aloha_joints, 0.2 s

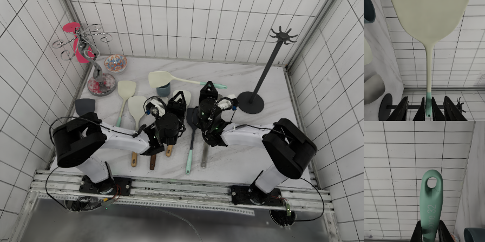R joints 50 92 42 49 55 90, 367 -86 227, 100 -10 0, 0 -2 -100, 17. L joints -62 89 37 52 -53 -90, 303 27 220, 99 -15 0, 0 -1 100, 44. Camera -190 8 867, 51 1 -86, 6 -100 3
[-1.076, 1.553, 0.642, 0.903, -0.927, -1.569, 0.47, 0.867, 1.600, 0.742, 0.859, 0.962, 1.563, 0.18]

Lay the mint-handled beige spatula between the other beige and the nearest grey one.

[-1.076, 1.553, 0.641, 0.903, -0.927, -1.569, 0.48, 0.870, 1.602, 0.738, 0.856, 0.966, 1.570, 0.00]
